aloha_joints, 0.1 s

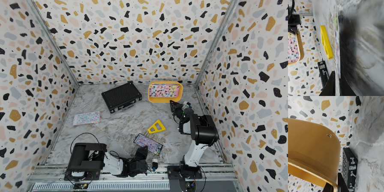R joints -7 106 30 73 -30 90, 435 -269 139, 92 40 -4, -4 0 -100, 6. L joints -88 111 37 36 -50 59, 137 -77 32, 79 -47 -39, -32 22 -92, 9. Camera -123 -52 880, 64 -1 -77, -1 -100 1
[-1.544, 1.936, 0.641, 0.636, -0.869, 1.029, 0.09, -0.117, 1.848, 0.516, 1.282, -0.524, 1.572, 0.06]

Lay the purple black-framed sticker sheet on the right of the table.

[-1.553, 1.845, 0.692, 0.321, -0.802, 0.895, 0.27, -0.117, 1.848, 0.516, 1.280, -0.524, 1.572, 0.00]
